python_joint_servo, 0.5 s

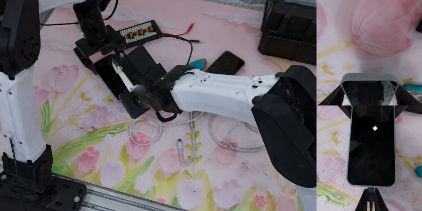R joints 61 123 87 -18 6 5, 270 164 58, 35 46 -81, 80 -60 1, 8. L joints -3 112 83 -62 6 -53, 356 271 62, -4 -12 -99, 77 -63 4, 73. Camera -126 -15 720, 50 15 -85, 26 -96 -1
right.servo_j([1.069, 2.151, 1.520, -0.309, 0.109, 0.093])
right.gripper.move(0.008)
left.servo_j([-0.045, 1.956, 1.441, -1.082, 0.102, -0.919])
left.gripper.move(0.073)

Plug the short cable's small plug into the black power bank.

right.servo_j([1.066, 2.142, 1.505, -0.296, 0.112, 0.098])
right.gripper.move(0.030)
left.servo_j([-0.046, 1.952, 1.437, -1.078, 0.103, -0.916])
left.gripper.move(0.032)
